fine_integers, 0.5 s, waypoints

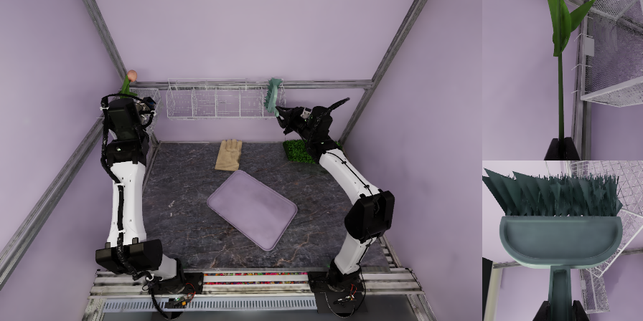R 528 -90 410, 77 64 3, -8 14 -99, 19. L 401 460 474, 73 66 -20, 9 -38 -92, 3. Camera -121 64 888, 64 -1 -77, -1 -100 0
52832,-8971,40984,-13644,7745,-5703,1866,40077,45965,47372,-18012,4475,-8417,270

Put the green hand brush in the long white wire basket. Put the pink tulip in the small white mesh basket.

55069,-9216,42304,-13153,7511,-5966,0,42735,47342,47721,-17374,4802,-7817,0
